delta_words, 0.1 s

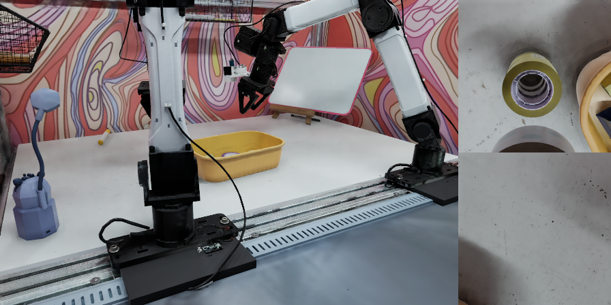R 59 201 1005, -28 94 19, 55 0 83, 58. L -150 190 797, 0 99 17, 100 -2 8, 46. Camera 320, 0 32 95, 100 0 0

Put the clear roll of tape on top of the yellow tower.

R right 0 close 1 L left 3 down 5 away 11 tipaway 3 tipleft 1 close 11
